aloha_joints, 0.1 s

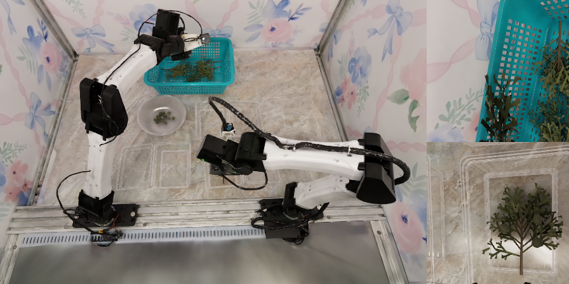R joints 72 71 52 -54 16 69, 123 -77 122, 34 19 -92, 4 -98 -18, 30. L joints -25 133 124 -27 -2 65, 588 31 194, 74 -33 -58, -65 -16 -74, 16. Camera -169 -39 838, 46 -2 -89, -4 -100 0
[-0.441, 2.315, 2.171, -0.470, -0.035, 1.141, 0.17, 1.257, 1.239, 0.914, -0.936, 0.278, 1.207, 0.33]

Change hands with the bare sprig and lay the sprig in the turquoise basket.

[-0.451, 2.422, 2.180, -0.399, -0.148, 1.267, 0.00, 1.223, 1.318, 0.949, -1.032, 0.197, 1.172, 0.31]
